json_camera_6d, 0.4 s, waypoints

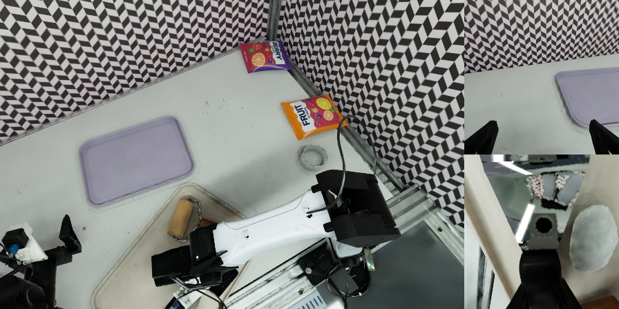R -46 276 713, -3 47 88, -74 -60 30, 28. L -427 164 700, -28 -76 59, 96 -24 14, 93. Camera 804, -1 -47 -88
{"right": {"position": [-0.046, 0.276, 0.713], "rotation": [-0.669, 0.645, -0.368, -0.742, -0.598, 0.301], "gripper": 0.028}, "left": {"position": [-0.427, 0.164, 0.700], "rotation": [-0.030, -0.603, -0.797, 0.960, -0.239, 0.144], "gripper": 0.093}}

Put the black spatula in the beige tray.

{"right": {"position": [-0.041, 0.290, 0.733], "rotation": [-0.650, 0.669, -0.360, -0.760, -0.571, 0.311], "gripper": 0.009}, "left": {"position": [-0.427, 0.164, 0.700], "rotation": [-0.030, -0.602, -0.798, 0.960, -0.239, 0.145], "gripper": 0.093}}
